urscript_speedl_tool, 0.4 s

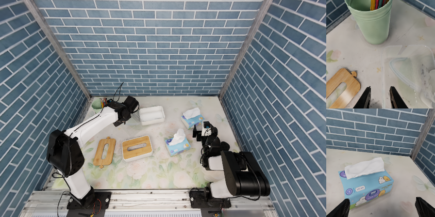R 257 683 424, 5 17 98, 99 -15 -2, 92. L -271 639 452, -46 77 45, 72 3 69, 30. Camera 797, 1 77 64, 100 -1 0

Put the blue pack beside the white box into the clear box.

speedl(in_tool([0.000, 0.000, 0.000, 0.00, 0.00, 0.00]), a=5) # right
rq_move(0) # right
speedl(in_tool([-0.001, 0.001, -0.001, 0.00, 0.00, 0.00]), a=5) # left
rq_move(171) # left
